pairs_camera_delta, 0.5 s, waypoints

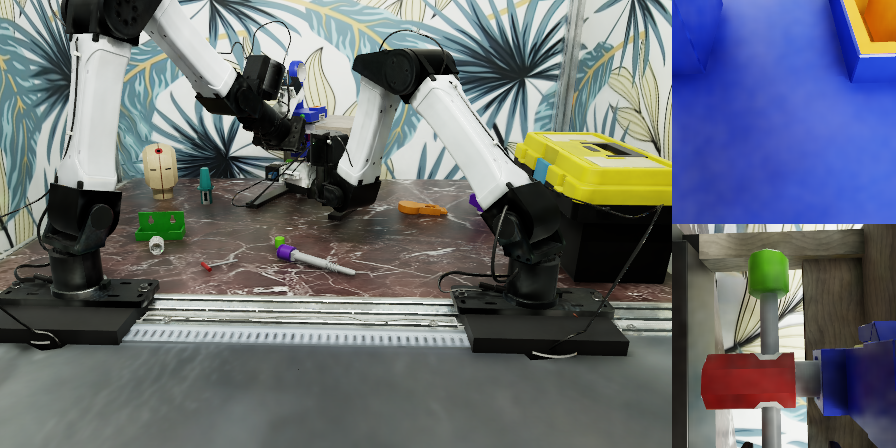R -31 -127 1160, -7 -33 94, 3 -95 -33, 32. L -82 -164 1129, 37 19 91, 90 14 -40, 26. Camera 354, 0 -95 -32

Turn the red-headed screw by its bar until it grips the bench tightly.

R: position x=+0 y=+7 z=+3 rotation rx=-1.0 ry=+1.0 rz=-1.2 grip=+1 | L: position x=+0 y=+0 z=+0 grip=-26
